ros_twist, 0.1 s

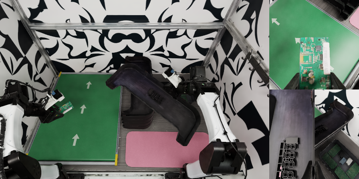R 388 -212 289, 53 60 -60, 79 -61 8, 4. L 273 324 239, 37 -44 -82, -77 -63 -1, 47. Camera -104 -43 911, 61 -1 -79, -1 -100 1

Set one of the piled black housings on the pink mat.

right_twist: {linear: {x: -0.119, y: 0.011, z: -0.044}, angular: {x: 0.20, y: -0.27, z: 0.64}}
right_gripper: {position: 0.000}
left_twist: {linear: {x: 0.000, y: 0.000, z: 0.000}, angular: {x: 0.00, y: 0.00, z: 0.00}}
left_gripper: {position: 0.039}
